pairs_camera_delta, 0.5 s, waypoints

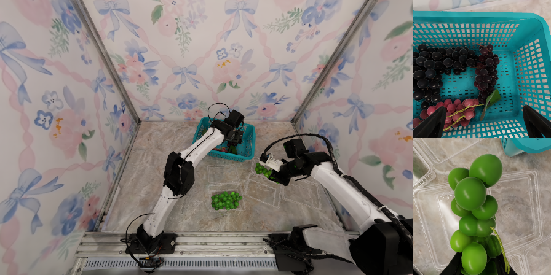R 314 183 710, -22 44 87, 58 -66 48, 29. L 132 -7 834, 24 8 97, 95 17 -25, 88. Camera 797, 0 -63 -78

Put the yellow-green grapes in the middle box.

R: position x=-2 y=+26 z=-13 rotation rx=-0.7 ry=-7.2 rz=-4.1 grip=-4 | L: position x=+0 y=+0 z=+0
